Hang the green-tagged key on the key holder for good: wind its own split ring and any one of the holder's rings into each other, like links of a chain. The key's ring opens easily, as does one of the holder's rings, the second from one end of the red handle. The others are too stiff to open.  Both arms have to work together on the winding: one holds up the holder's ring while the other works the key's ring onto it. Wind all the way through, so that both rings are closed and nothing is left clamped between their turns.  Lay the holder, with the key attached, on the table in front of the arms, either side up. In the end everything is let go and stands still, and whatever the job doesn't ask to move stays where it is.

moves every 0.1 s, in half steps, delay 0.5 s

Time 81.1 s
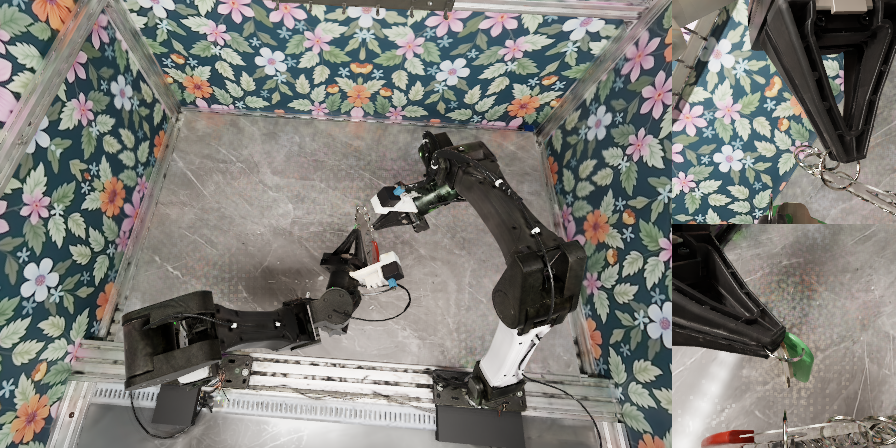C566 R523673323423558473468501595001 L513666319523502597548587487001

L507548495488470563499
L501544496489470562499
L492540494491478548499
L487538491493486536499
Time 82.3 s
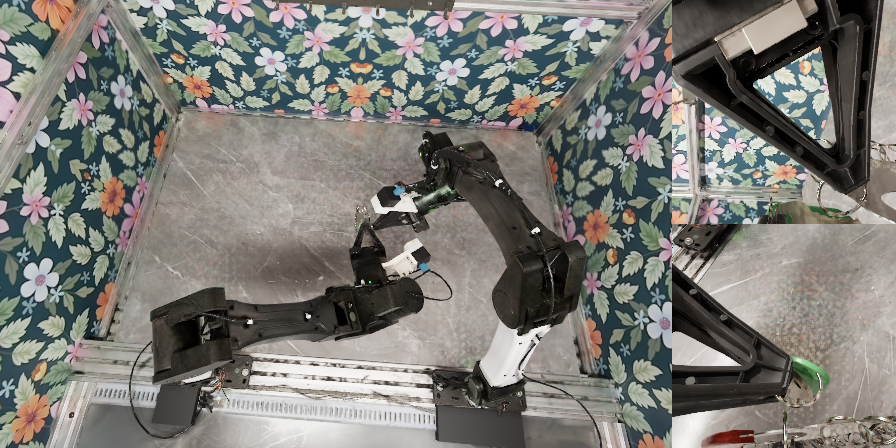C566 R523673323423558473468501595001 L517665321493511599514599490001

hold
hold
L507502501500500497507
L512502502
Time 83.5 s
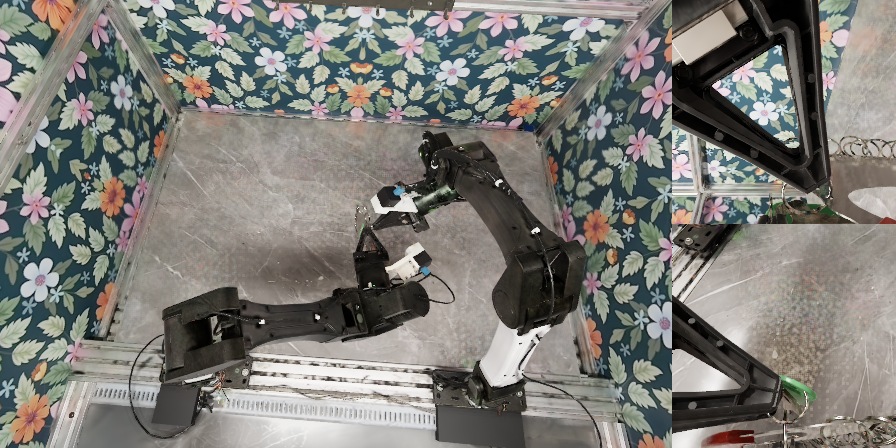C566 R523673323423558473468501595001 L519668320492511599510599490002

L500508506500502500500
L498510506500504500500
L499510504499514502500
L499510504499522502500
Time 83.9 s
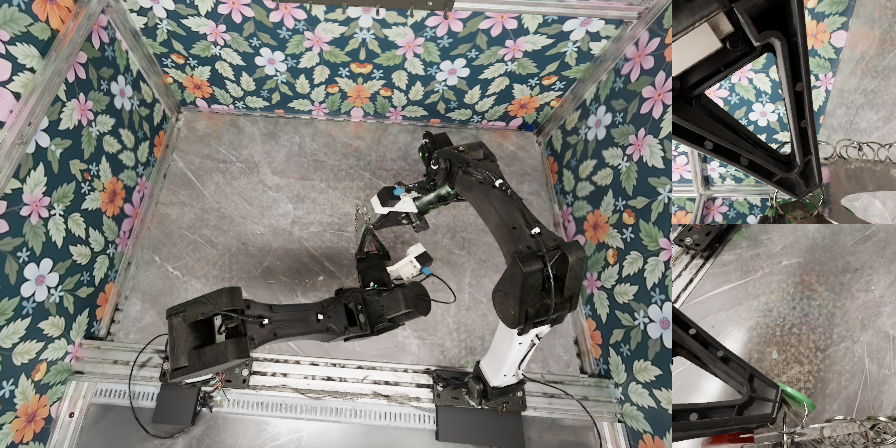C566 R523673323423558473468501595001 L520669321492511599510599490002

L500506503499530502500
L499502504497536503500
R499496502 L500502506498540506500
R499496502 L500502506499540507500
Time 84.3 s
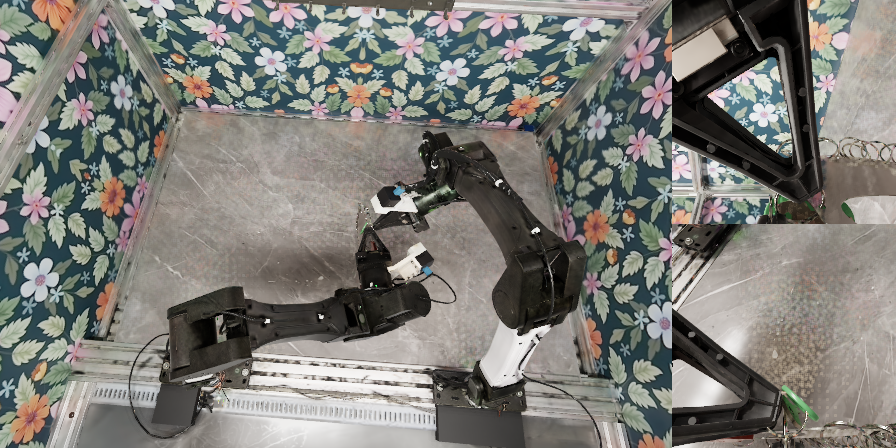C566 R523673323423559473468501595001 L520669321493510599511599491002

R499496502 L502502504499540507500
R499496502 L506502502499542507500
R497496497 L509500502502544504500
R495496496 L510498498503546503500
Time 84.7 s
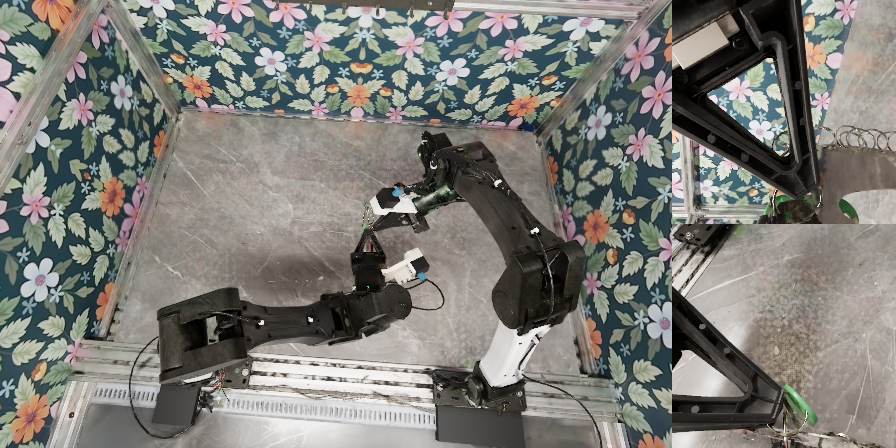C566 R523674323424559473468502595001 L520670320506511599512599489002

R495496496 L511496496504550501500
R495498496 L512496495503552503500
R497498497 L512496495504554501500
R497498497 L512496492506554502500
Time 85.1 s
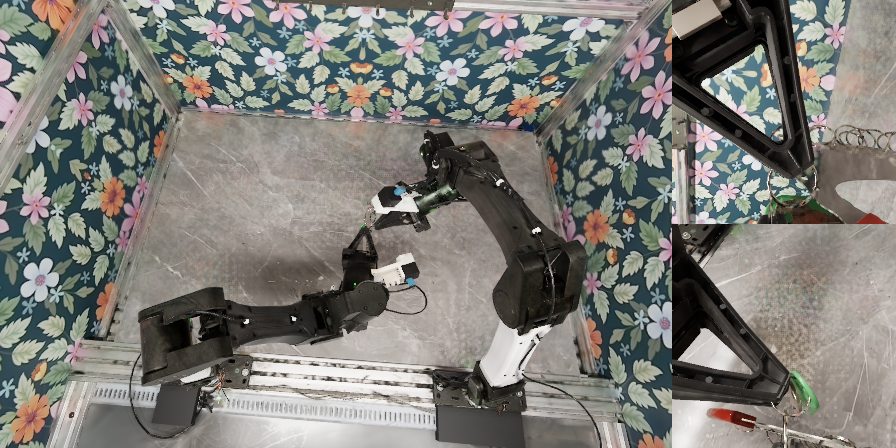C566 R524674324424559474469501595001 L518670321519511597508599487002

R498498496 L512496489504554501500
R498498496 L512496486504554501500
R498498496 L513494485503556503500
R498500496 L511496483503560503500
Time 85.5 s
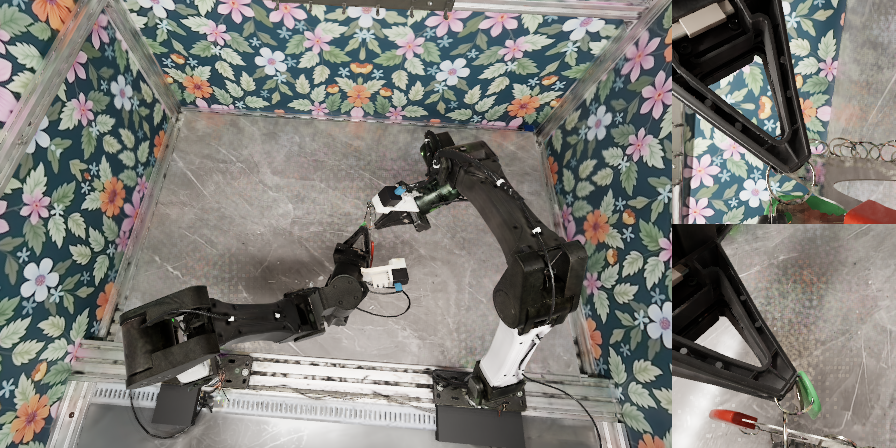C566 R524673324423559475469501595001 L518670322537510592507599486002

R498500496 L510496482503562503500
R501502496 L507500480503562503500
R501502496 L507502477503562503500
R501502496 L505502475503560503500
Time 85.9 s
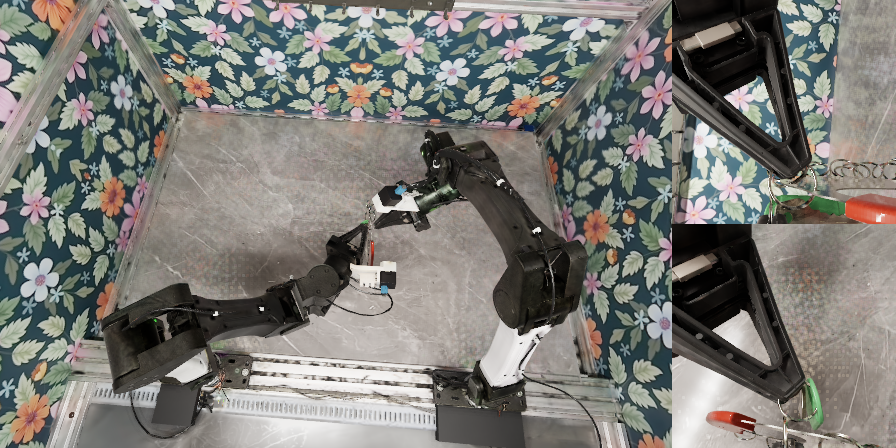C566 R524673324423558475469501595001 L518670323555509583505599485002

L504502474505562504500
L502502473505564504500
L504502474504566501500
R505504504 L510498469506570500500
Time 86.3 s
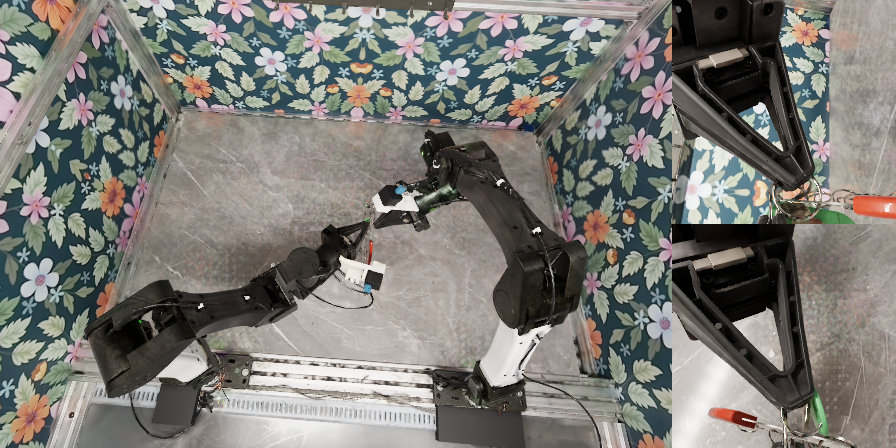C566 R524673324422558474469501595001 L519669324575509566502599484002

R505506507 L514490468505572497500
R505506507 L511482465508574496500
R505506507 L509482465508574494500
R505506507 L504488464506572492500
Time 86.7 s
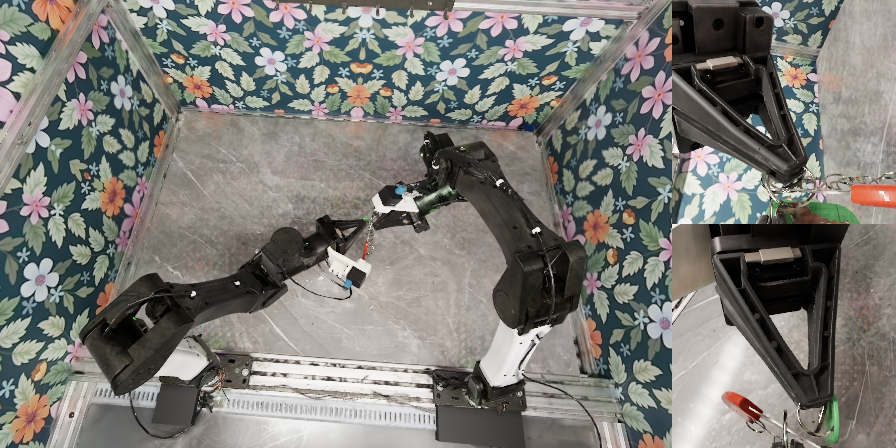C566 R523672323422556473469503595001 L517671325587511547497598482002

R505506507 L500494463505570494500
R505504507 L496492465507568495500
R503502505 L494486464508568494500
R503502505 L493488462506570492500
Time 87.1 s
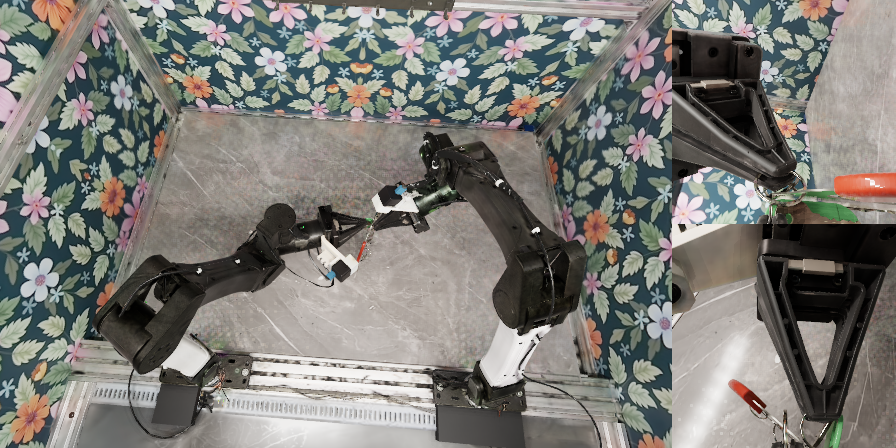C566 R523672323422556473469503595001 L519670326597509521494598483002

R500500506 L491492461502554494500
R499498504 L488496461501540496500
R497496503 L487490463501528498500
R497496503 L488486471503520497500
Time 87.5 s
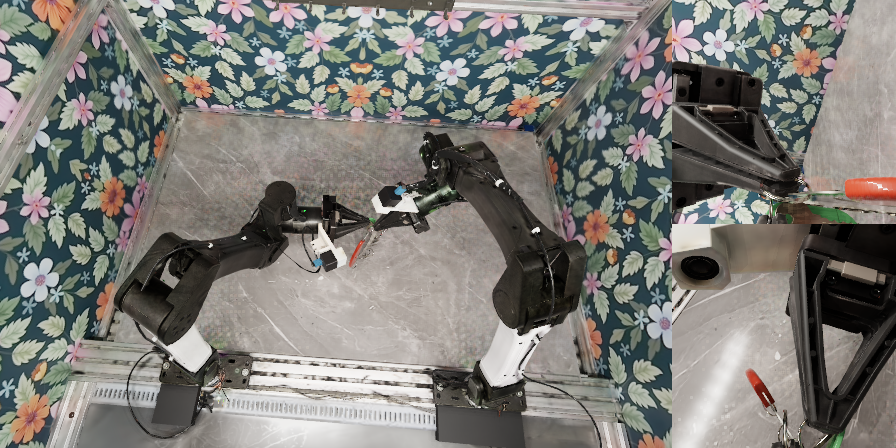C566 R524673323423558473469503595001 L520670327600507495492599485002

R499496502 L490488478503514497500
R499496502 L490488478503514497500
R499496502 L491488479504514498500
R497496500 L491488479504514498500
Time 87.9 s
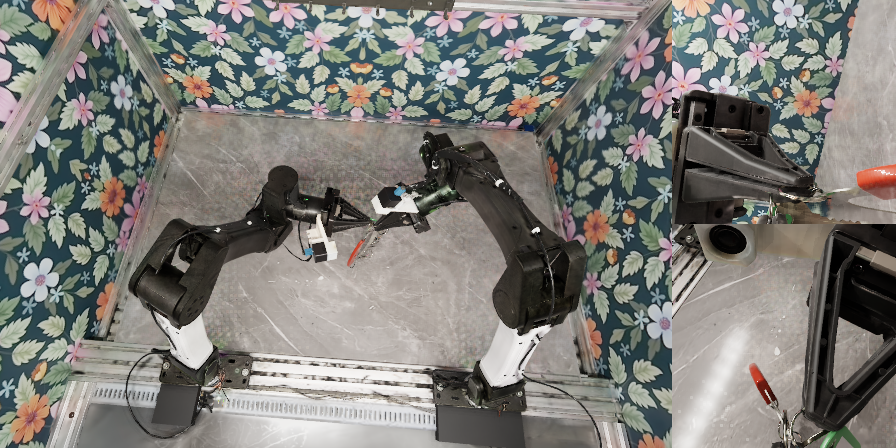C566 R524674323423559473469502595001 L520669325597505478492599486002

R497496500 L491490479504514498500
L490490478505514497500
L491490479504512498500
L493490481504512498500
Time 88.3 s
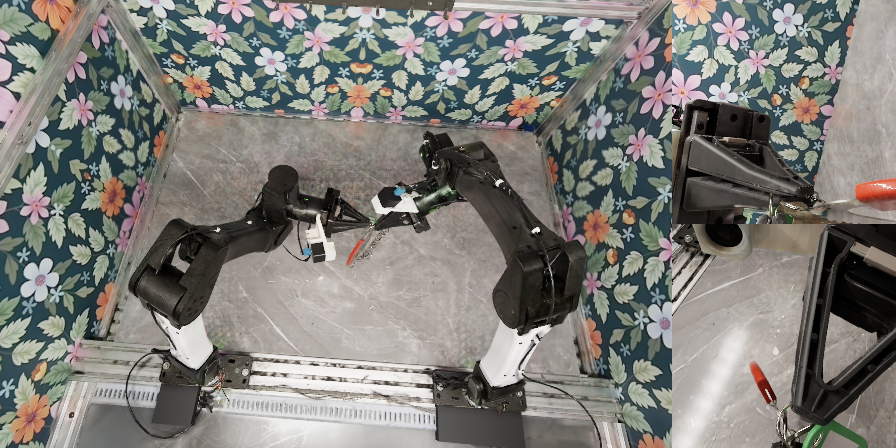C566 R524674323423559473469502595001 L520669325597505478492599485002

L496490483503508497500
L497490485501508498500
R499498504 L498490487501506498500
R499498504 L499490489
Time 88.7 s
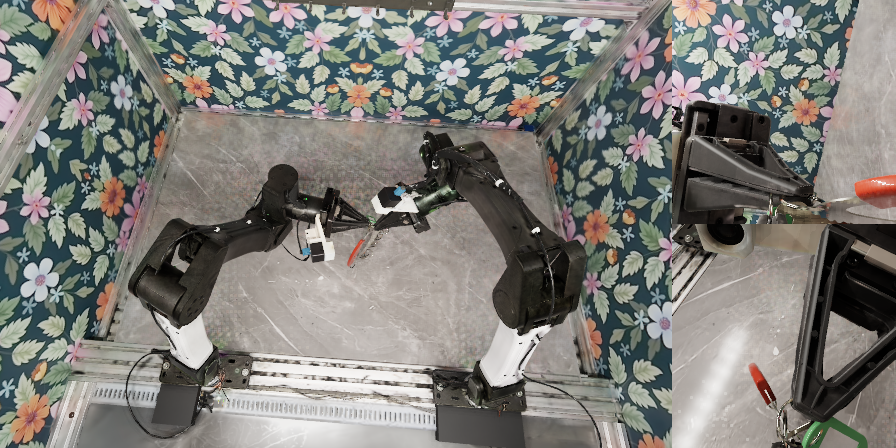C566 R524674323423559473469502595001 L519669325597505476492599486002

R499500504 L499494492
R500504506 L501496493
R500506506 L501498493
R500506506 L501498496
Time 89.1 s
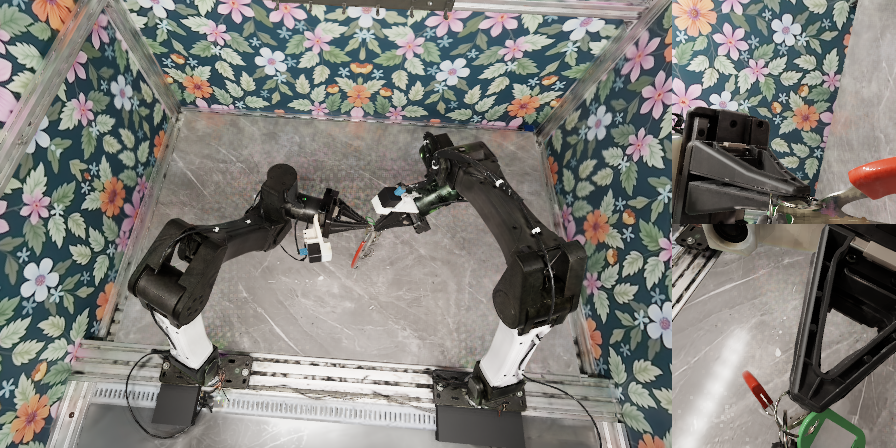C566 R524673322423558473469503595001 L519668324596505474492599487002

R500506506 L501498496
R500506506 L501498496
R500506506 L501498496
R499506504 L501498496
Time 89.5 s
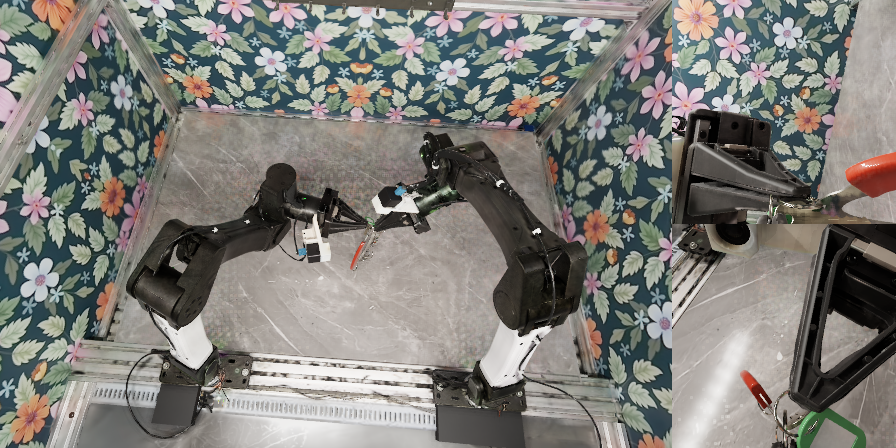C566 R524672322423557473469503595001 L519668323596504473492599488002

R500506506 L501498496
R500504506 L501498496
R500504506 L501500496
R499504504 L501498496
R499504504 L501500496
R500504506 L498500496
R500504506 L495502496
R500504506 L494502495
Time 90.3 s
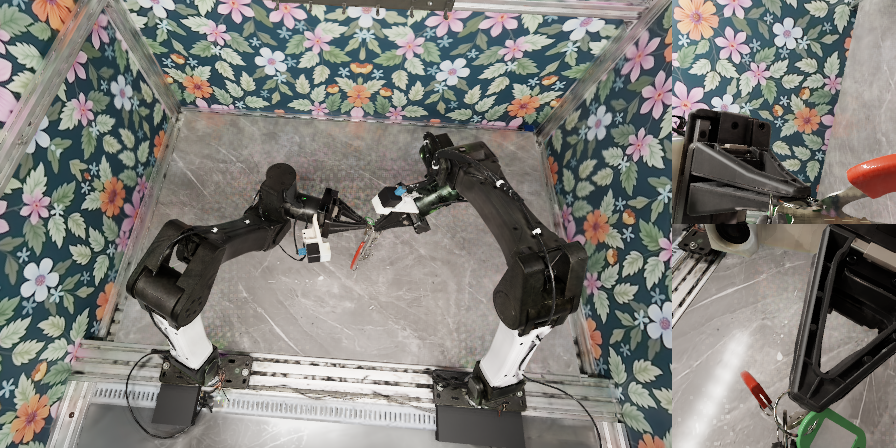C566 R524672322423557473468503595001 L519668323596504473492599487002

R500506503 L491504495
R500506503 L492506494
R502506501 L494506495
R502506501 L495506493
R502506501 L495506493
R502506501 L495504493
R502506501 L495506493
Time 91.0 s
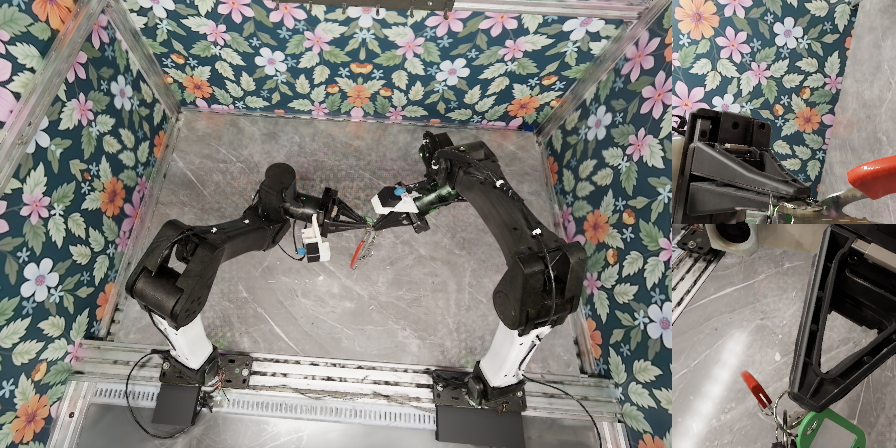C566 R523672322423558473468501595001 L518667324596504474492599487002

R502506501 L495504493
R503504500 L497504495
R503504503 L497504495
R503504503 L498502496
R503504503 L498502496
R504502501 L500502494
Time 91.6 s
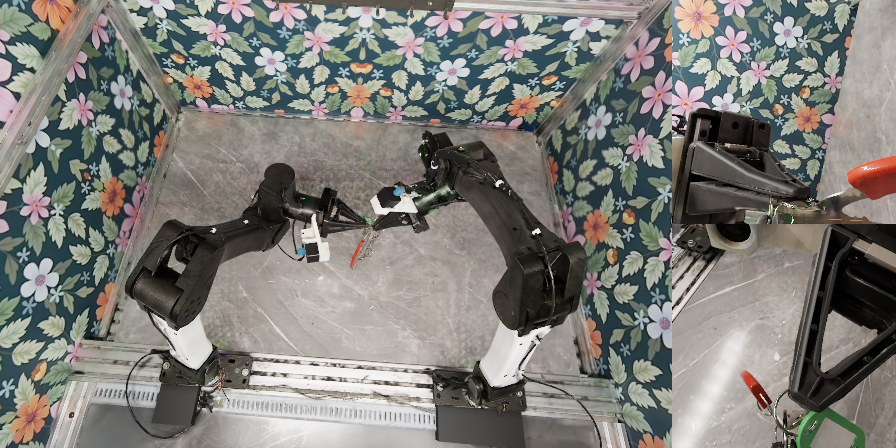C566 R523672322423558473468501595001 L518668323596504474492599487002

R504502501 L500500494
L498500496
L498500496
L498500496
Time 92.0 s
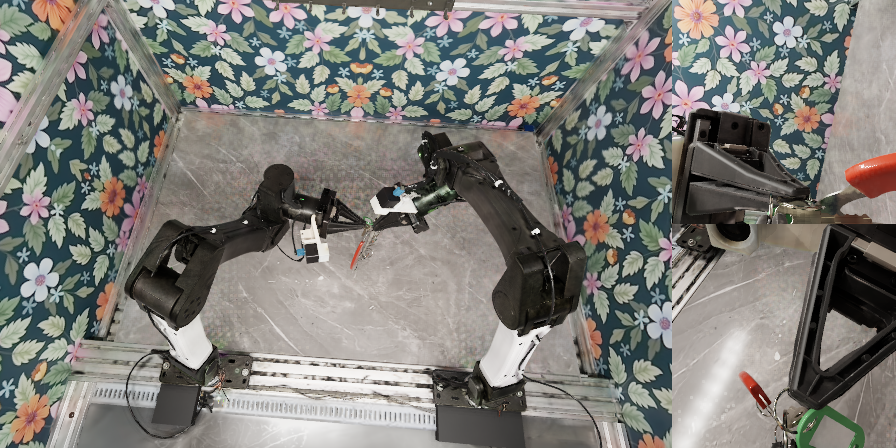C566 R523673322423558473468501595001 L518668323596504474492599487002

L498500496
L498500496
L498500496
L498500496
L503502497
L505504497
L507506498
L510508498
L508508499
L508508499
L508508499500502500514
L508508499500502500510
R502500494 L511510509500496500505
R492492469487496500500 L505514544499478502500
R490488463486496501500 L503514555497472503500
R491488464484496500500 L504516554496472505500
R494488466486496501500 L500514550495474503500
R499486473489498501500 L492512543497478503500
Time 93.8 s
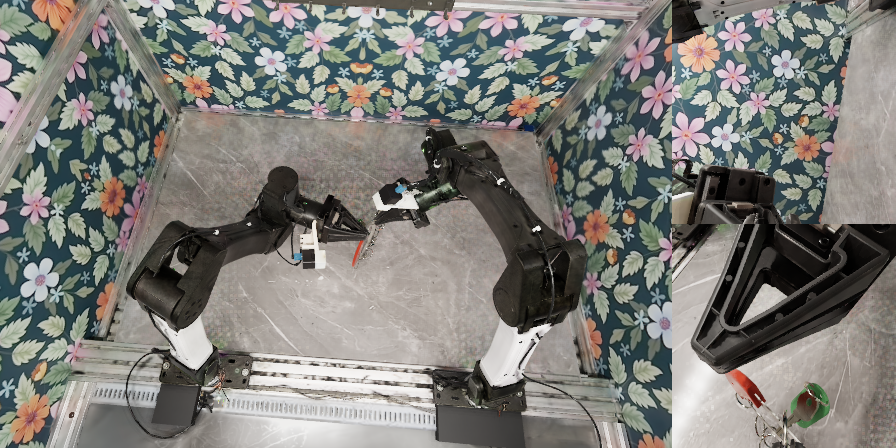C566 R525675328422560479471495595001 L519667315592503460492599490012

R500486482493500502500 L493506530499466502500
R499488489 L495502522500454503500
R498488493 L498500509502442501500
R497488497 L499480510508436499500
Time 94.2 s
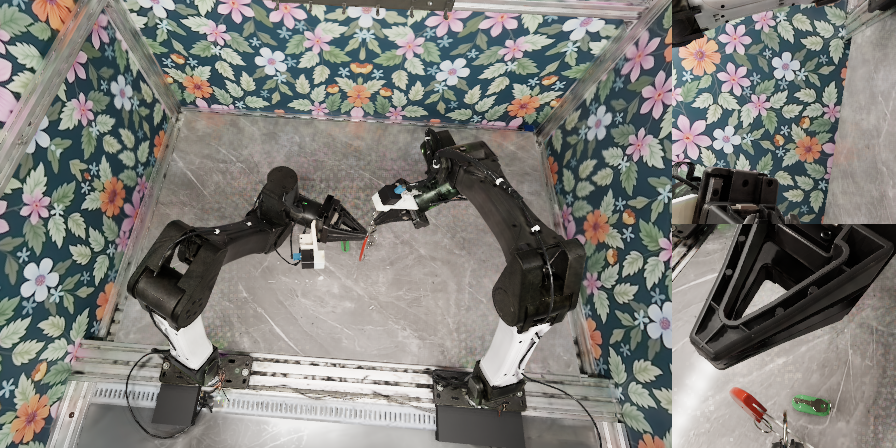C566 R524675326423559476469498595001 L518668318593503464492599490012

R498488499 L502472513513434498500
R499492502 L504474517513432498500
L500478521511430496500
L498482524510428498500
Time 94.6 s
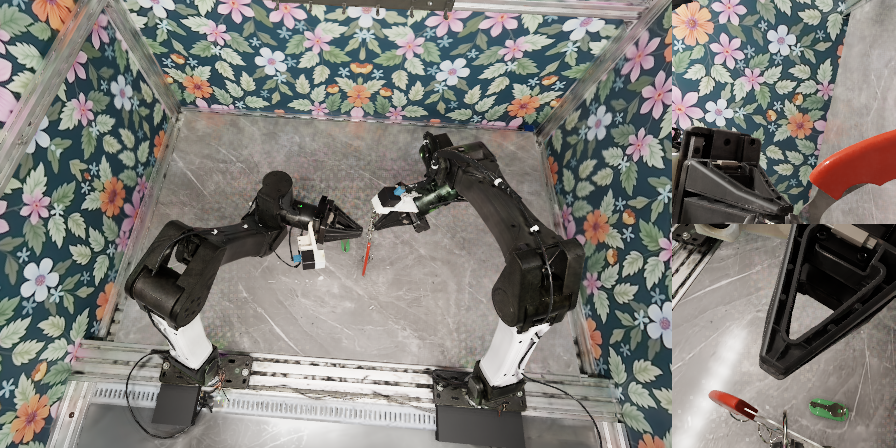C566 R524675323423559473469503595001 L515672320597506478491598484012

L494480526511426496500
L490476528511426496500
L485476530511424496500
L481474531512424495500
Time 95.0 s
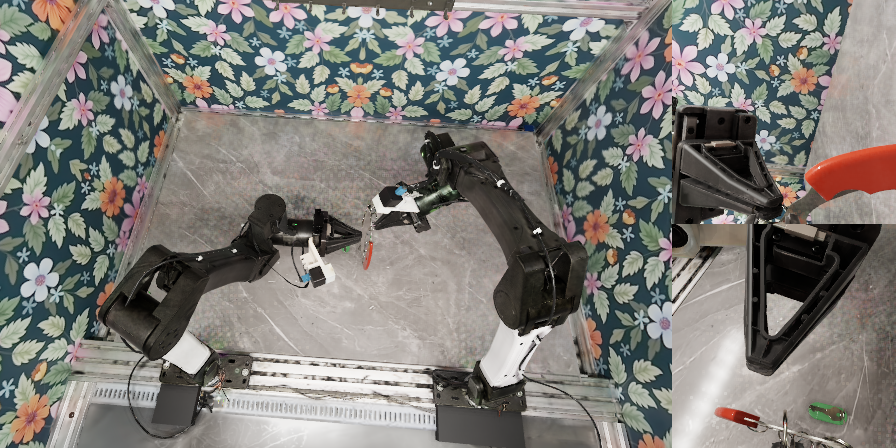C566 R524673323423558474469501595001 L516671317600508503493599486012

L480476530510424495500
L474476530510422495500
L470474529511422493500
L465472528511420493500
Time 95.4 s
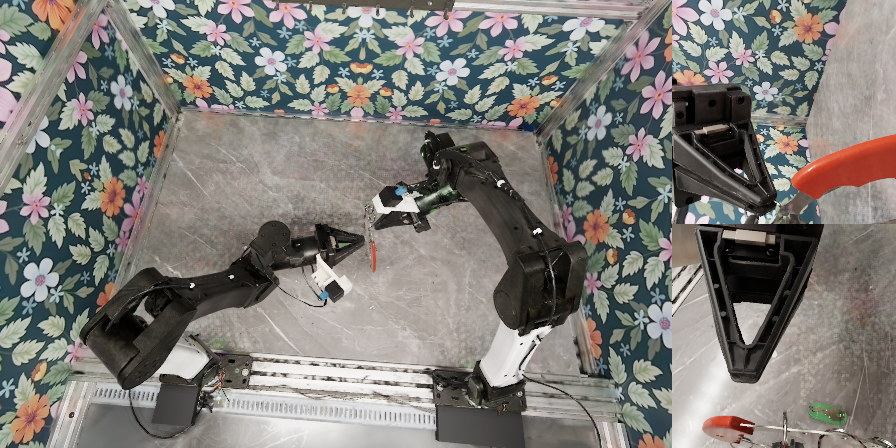C566 R524673323423558474469501595001 L517672316595509530494599487012

L463472529511420493500
L463472529512420492500
L464474530512420492500
L465468528513420490500
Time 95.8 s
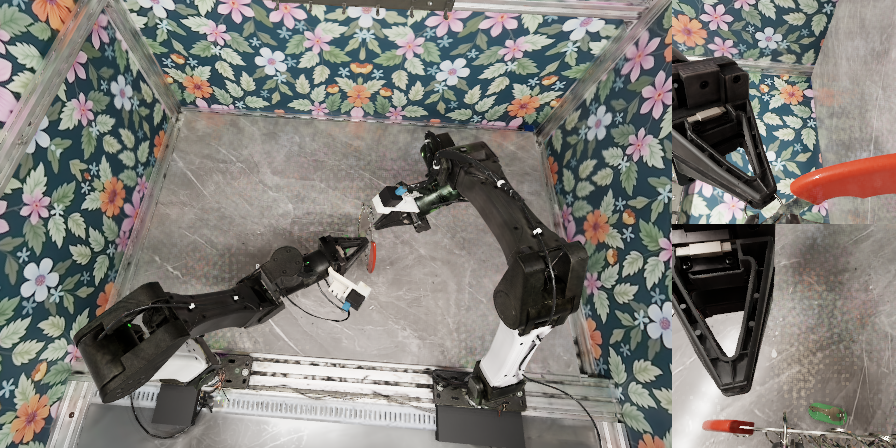C566 R524673323423558474469501595001 L519672315583510554495599489012

L465460526512420489500
L463458521513422488500
L463462519510438488500
L461472515508456491500
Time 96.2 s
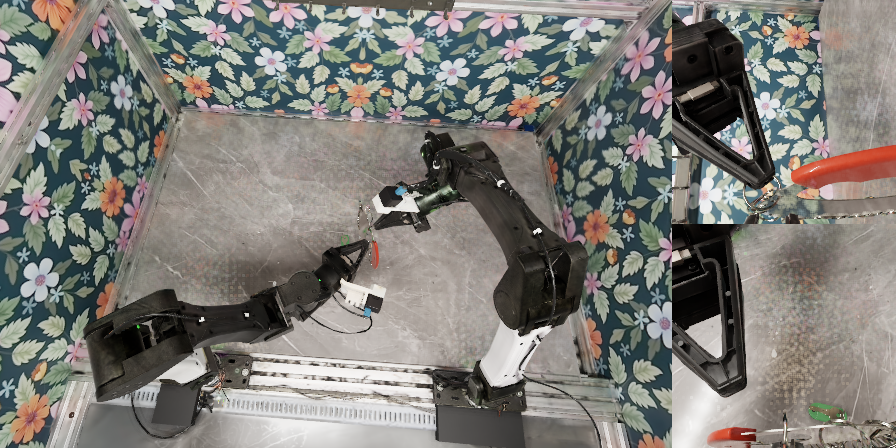C566 R524673323423558474469501595001 L519674315564510576494599492012

L461474512505470491500
L472474508505478488500
L479474503503484490500
L482474503503486490500
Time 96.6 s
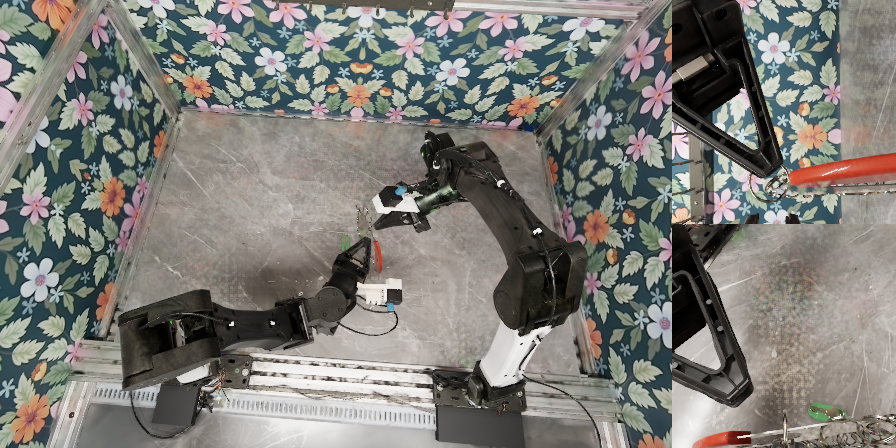C566 R524673323423558474469501595001 L519672316541505591496600496012

L487478502505490491500
L492480501504494493500
L496484499502496494500
L498492499
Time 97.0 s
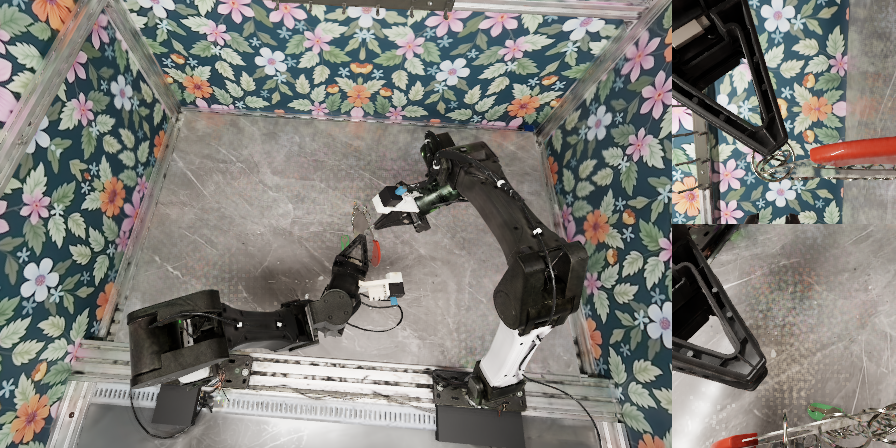C566 R524673323423558474469501595001 L516671317533504594497600497012

L501494498
hold
hold
hold
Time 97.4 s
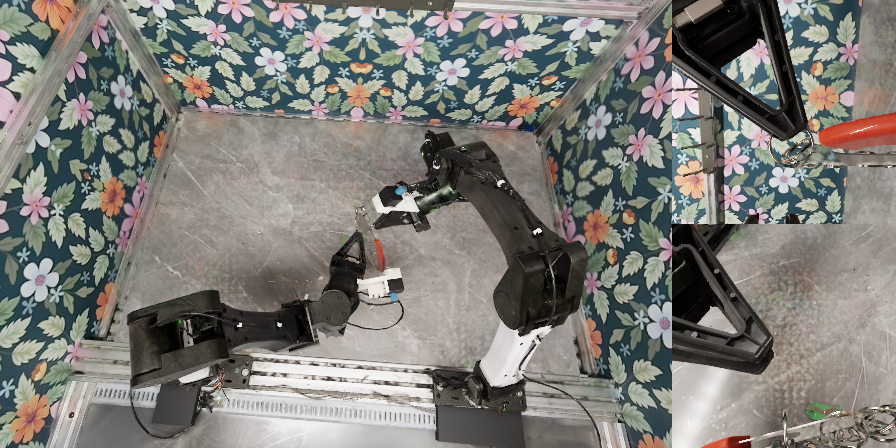C566 R524673323423558474469500595001 L514669318528502596500600498012

hold
hold
hold
hold
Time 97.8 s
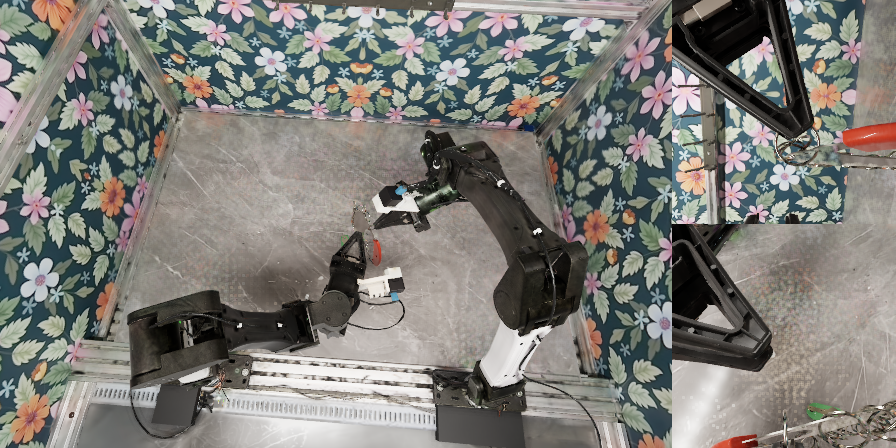C566 R524673323423558474469500595001 L514669318528501596500600498012

hold
hold
hold
hold
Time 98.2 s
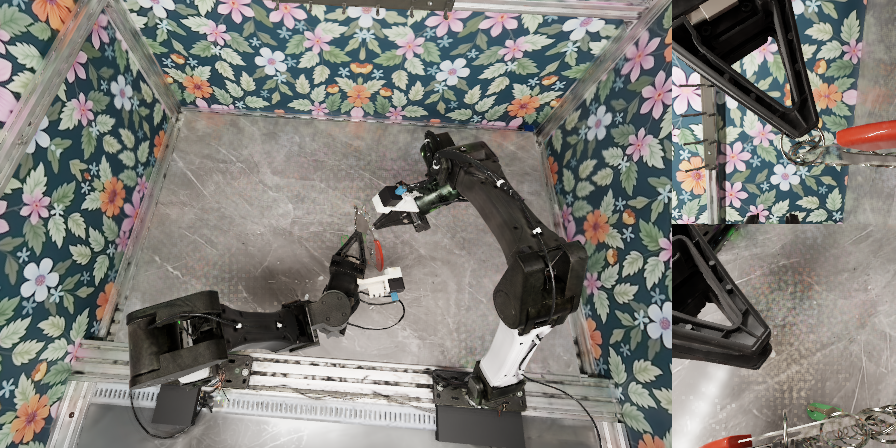C566 R524673323423558474469501595001 L514668318528501596501600499012

hold
hold
hold
hold
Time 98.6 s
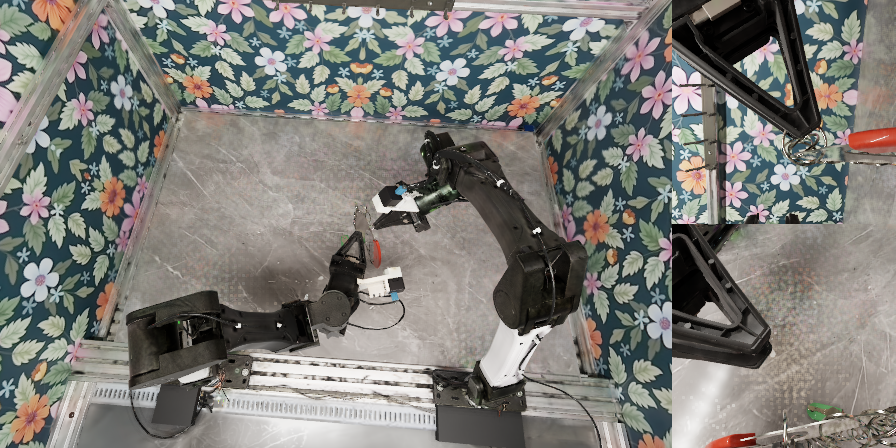C566 R524673324423558474469501595001 L514668318528501596501600499012

hold
hold
hold
hold
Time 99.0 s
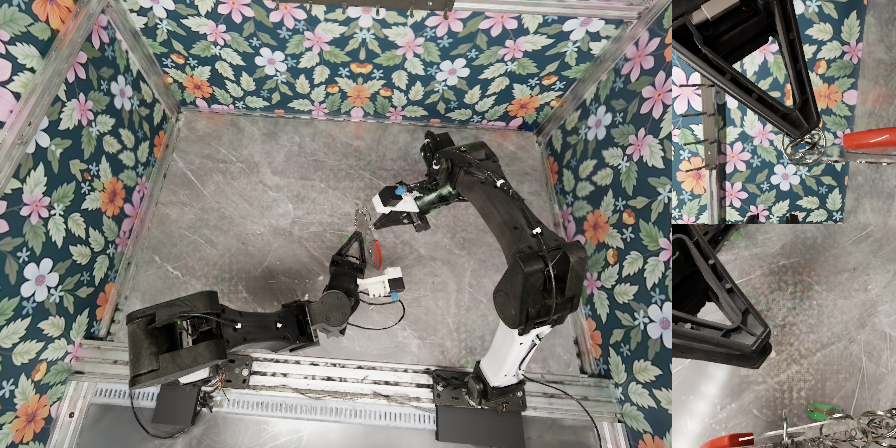C566 R524673324423558474469501595001 L514668318528501596501600498012

hold
hold
hold
hold
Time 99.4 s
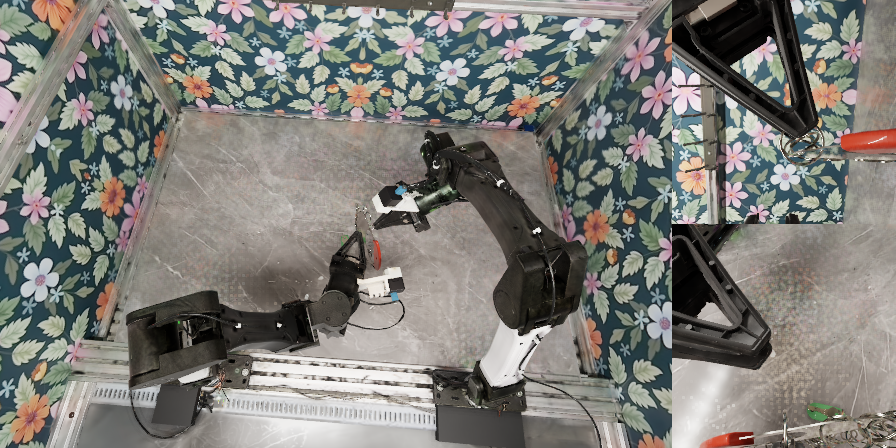C566 R524673324423558474469501595001 L514668318528502596500600498012

hold
hold
hold
hold
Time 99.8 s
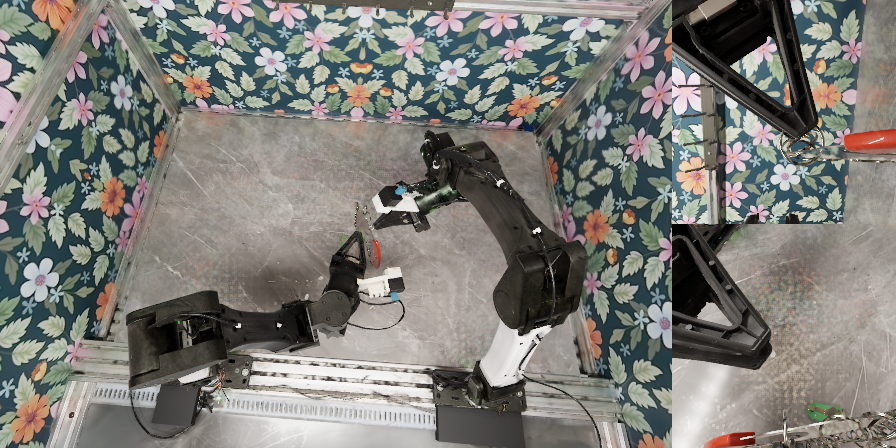C566 R524673324423558474469501595001 L514668318528502596500600498012

hold
hold
hold
hold
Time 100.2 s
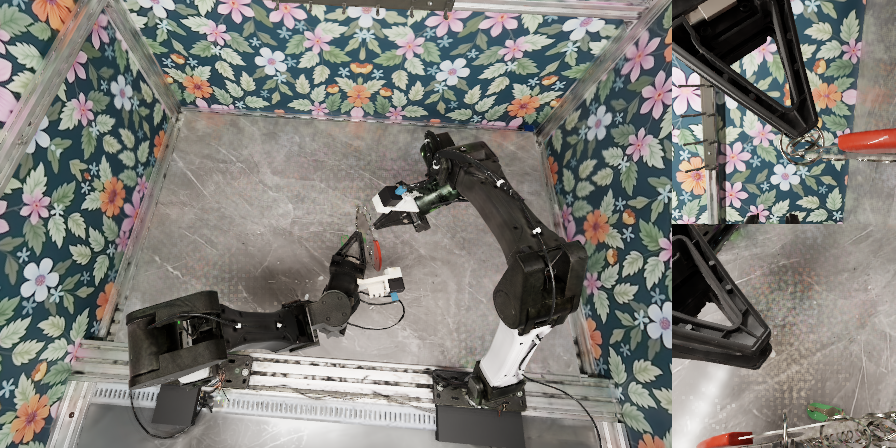C566 R524673324423558474469501595001 L514668318528502596500600498012

hold
hold
hold
hold
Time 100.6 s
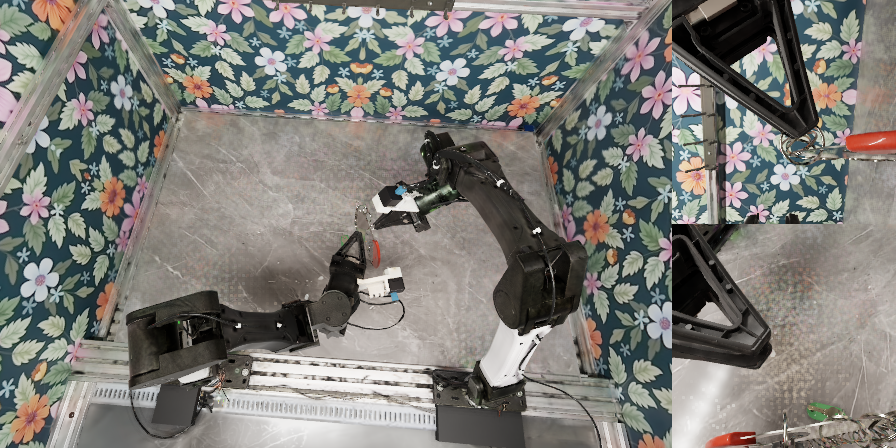C566 R524673324423558474469501595001 L514668318528502596500600498012

hold
hold
hold
hold
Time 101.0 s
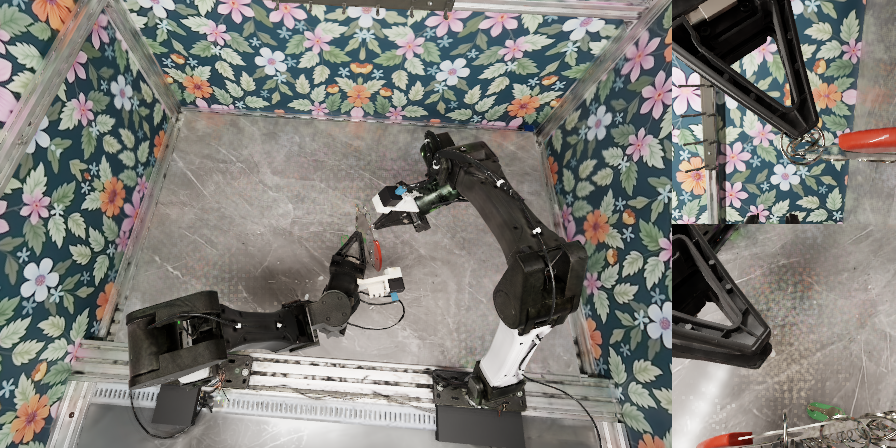C566 R524673324423558474469501595001 L514668318528502596500600498012

hold
hold
hold
hold
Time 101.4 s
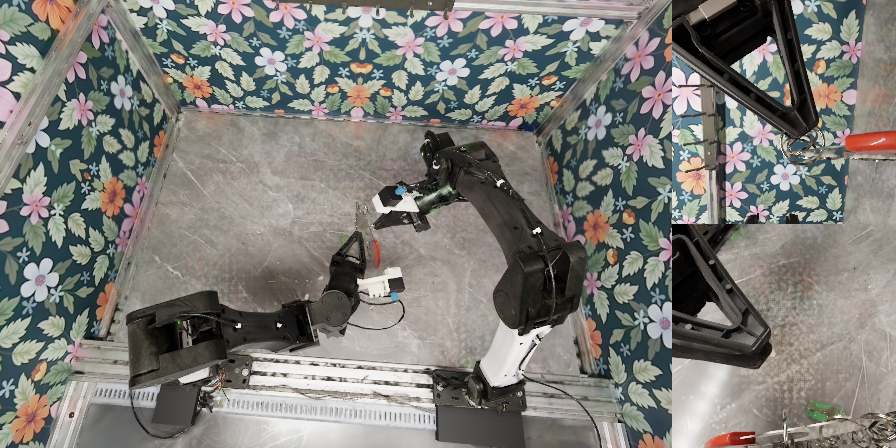C566 R524673324423558474469501595001 L514668318528502596500600498012

hold
hold
hold
hold
